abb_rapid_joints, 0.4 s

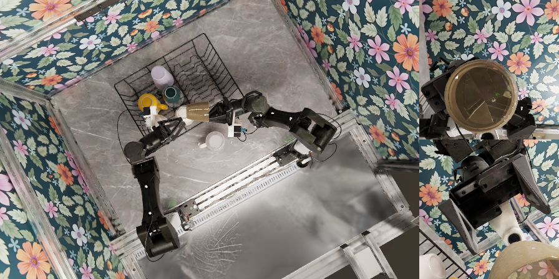R joints 27 97 37 78 -54 -46, 289 -10 251, 14 97 18, 46 -23 86, 6. L joints -9 86 49 41 74 -95, 318 84 285, 9 -100 -1, 3 0 100, 88. Camera 170 44 1216, 5 -2 -100, -48 -87 0
T_ROB_R: MoveAbsJ [27.1,96.9,36.7,78.5,-53.6,-46.3], vmax, fine, tool0;
T_ROB_R: g_MoveTo 6.1;
T_ROB_L: MoveAbsJ [-9.2,85.8,48.6,41.1,74.4,-95.1], vmax, fine, tool0;
T_ROB_L: g_MoveTo 88.2;

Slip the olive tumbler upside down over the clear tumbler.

T_ROB_R: MoveAbsJ [27.1,96.6,37.2,78.3,-53.5,-46.5], vmax, fine, tool0;
T_ROB_R: g_MoveTo 0.0;
T_ROB_L: MoveAbsJ [-9.9,86.6,48.9,41.7,73.6,-95.2], vmax, fine, tool0;
T_ROB_L: g_MoveTo 88.6;
